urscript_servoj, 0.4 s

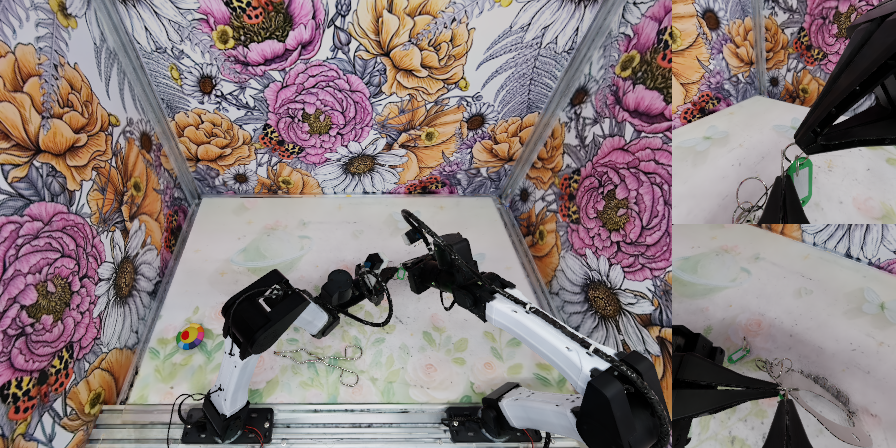R joints 26 72 49 -17 -7 -3, 325 -125 174, 64 43 -64, 54 -84 -3, 1. L joints -46 118 47 70 13 -1, 332 -96 139, 51 -86 -1, -86 -51 1, 2. Camera -138 58 886, 65 0 -76, 0 -100 0
servoj([0.4506, 1.2598, 0.8466, -0.2936, -0.1182, -0.0468]) # right
rq_move(252) # right
servoj([-0.7999, 2.0609, 0.8234, 1.2296, 0.2350, -0.0168]) # left
rq_move(250) # left

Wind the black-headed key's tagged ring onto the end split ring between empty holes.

servoj([0.4503, 1.2604, 0.8489, -0.2918, -0.1312, -0.0525]) # right
rq_move(255) # right
servoj([-0.8001, 2.0622, 0.8260, 1.2265, 0.2483, -0.0144]) # left
rq_move(255) # left
